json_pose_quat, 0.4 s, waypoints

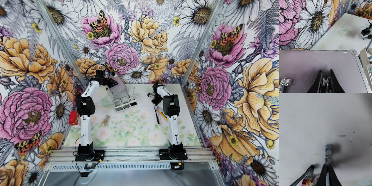R 447 -234 13, -3 -3 -100, 71 -71 0, 7. L 599 165 176, 45 -72 -54, -85 -53 0, 17. Camera -149 -51 902, 65 -1 -76, -1 -100 0
{"right": {"position": [0.447, -0.234, 0.013], "rotation": [0.007, 0.923, 0.383, -0.022], "gripper": 0.007}, "left": {"position": [0.599, 0.165, 0.176], "rotation": [0.234, 0.768, -0.423, 0.420], "gripper": 0.017}}

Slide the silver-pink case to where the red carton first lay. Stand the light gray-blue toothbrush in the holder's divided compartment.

{"right": {"position": [0.443, -0.232, 0.053], "rotation": [0.004, 0.924, 0.383, -0.022], "gripper": 0.000}, "left": {"position": [0.589, 0.189, 0.174], "rotation": [0.218, 0.785, -0.394, 0.425], "gripper": 0.000}}
